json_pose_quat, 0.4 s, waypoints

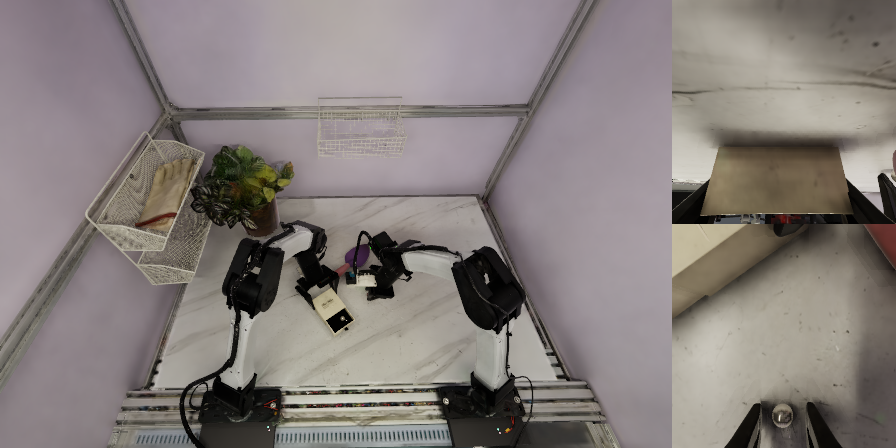R 305 -49 16, -3 36 -93, 100 3 -2, 29. L 284 99 30, -43 -29 -86, 58 -82 -1, 78. Camera -117 63 888, 63 -1 -77, -2 -100 0
{"right": {"position": [0.305, -0.049, 0.016], "rotation": [0.137, -0.684, -0.706, -0.120], "gripper": 0.029}, "left": {"position": [0.284, 0.099, 0.030], "rotation": [0.077, 0.918, 0.293, -0.256], "gripper": 0.078}}

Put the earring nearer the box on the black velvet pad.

{"right": {"position": [0.305, -0.049, 0.017], "rotation": [0.137, -0.681, -0.709, -0.122], "gripper": 0.005}, "left": {"position": [0.283, 0.099, 0.031], "rotation": [0.078, 0.919, 0.291, -0.255], "gripper": 0.073}}
